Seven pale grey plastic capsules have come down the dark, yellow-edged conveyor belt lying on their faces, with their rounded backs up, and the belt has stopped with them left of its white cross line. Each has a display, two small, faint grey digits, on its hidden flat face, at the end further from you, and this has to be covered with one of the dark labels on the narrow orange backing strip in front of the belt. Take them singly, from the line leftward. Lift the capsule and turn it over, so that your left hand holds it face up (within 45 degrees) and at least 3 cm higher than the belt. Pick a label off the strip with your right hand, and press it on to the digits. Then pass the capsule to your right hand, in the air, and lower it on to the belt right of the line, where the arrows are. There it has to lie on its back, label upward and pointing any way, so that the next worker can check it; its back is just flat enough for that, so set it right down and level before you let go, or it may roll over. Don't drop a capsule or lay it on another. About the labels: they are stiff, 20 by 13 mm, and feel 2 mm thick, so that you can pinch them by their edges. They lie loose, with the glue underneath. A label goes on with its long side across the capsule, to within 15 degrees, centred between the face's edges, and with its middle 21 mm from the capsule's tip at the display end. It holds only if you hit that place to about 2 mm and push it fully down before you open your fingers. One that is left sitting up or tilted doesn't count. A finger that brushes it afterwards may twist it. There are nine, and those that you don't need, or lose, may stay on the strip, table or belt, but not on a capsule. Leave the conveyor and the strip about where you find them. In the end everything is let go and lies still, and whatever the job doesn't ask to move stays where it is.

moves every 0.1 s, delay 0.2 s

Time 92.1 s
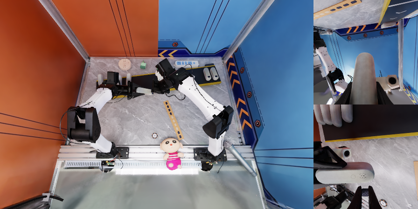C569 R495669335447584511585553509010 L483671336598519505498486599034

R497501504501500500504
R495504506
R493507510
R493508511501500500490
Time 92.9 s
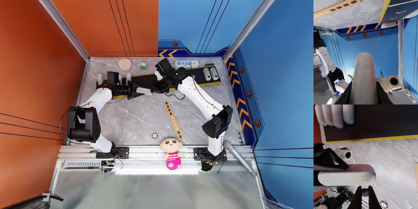C569 R494669336446583512584553510010 L483671336598519505498486599034

R496510505499500499490
R497510504
R497509504499500499504
R498505503
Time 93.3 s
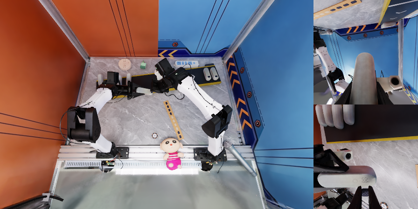C569 R494671337446583511584553510010 L483671336598519505498486599034

hold
R500500500500500500490
hold
R501500499500500500504
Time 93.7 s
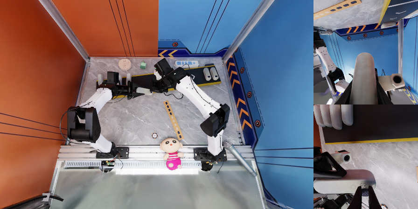C569 R493671338446583511584553510010 L483671336598519505498486599034

R503502498
R505504495
R517515484499499498490
R531524472499498496490
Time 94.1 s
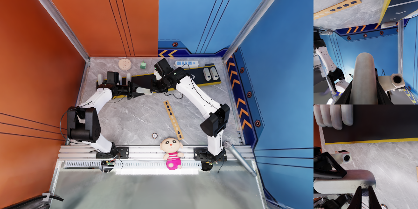C569 R493672338445583512584554510010 L483672336598520505498486599034

R549535456498494486504 L500497499
R564548445495491476500 L498495503503500497490
R576566435490487461500 L493495507504498498490
R590584425485485447500 L489495512505496499490
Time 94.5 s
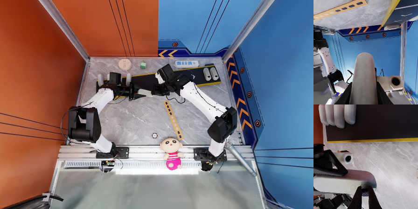C569 R496674334440579517580556520010 L486673333598520500502490599034

R601599419481487440500 L485492517507495499490
R613613411476489434490 L484488520508494498490
R615616411471494437490 L483485522510495497490
R618617412466498438504 L482478524513495495490
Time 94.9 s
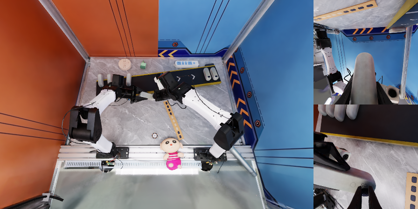C569 R498680330447581527582540541010 L488678329597524497503498600034

R618609415463501440500 L482470527515495493490
R619602415461503441500 L483464527517496491490
R620598414459504441490 L483460526518497489490
R620597413458505441490 L484460526518497488490
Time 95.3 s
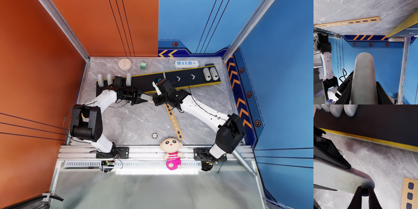C569 R497684330449580531582535546011 L488682329596529498502501600034

R620597413457505441504 L484459525518497488490
R620597413457505441500 L484459525518497488490
R620597412457505441500 L484459525517497488490
R620596412457505441490 L484459525517497488490
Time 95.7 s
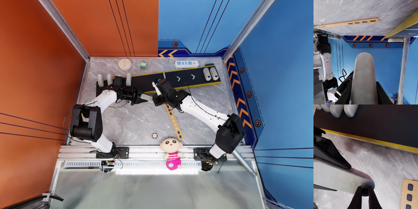C569 R497684330449580532582534546011 L488682329596529498502501600034

R620596412457505441490 L484459525517497488490
R620596412457505441504 L484459525518498488490
R620597412457505441500 L484459525518498488490
R620596412457505442500 L484459525518498488490
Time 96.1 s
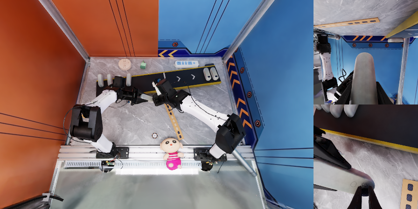C569 R497684330449580532582534546010 L488682329596529498501502600034

R620597412457505442490 L484459525517497488490
R620597412457505441490 L484459525517497488490
R620596412457505442504 L484459524517497488490
R500500500500500500500 L484459525518498488490
